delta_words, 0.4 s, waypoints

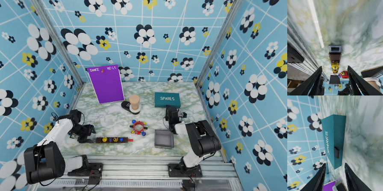R 199 808 512, 5 49 87, -3 87 -49, 44. L -338 805 289, 34 94 -1, -1 2 100, 62. Camera 880, 0 78 63, 100 0 0

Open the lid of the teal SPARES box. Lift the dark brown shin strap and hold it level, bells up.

R down 6 away 14 tipaway 0 close 1 L right 2 down 12 away 8 tipaway 0 close 1
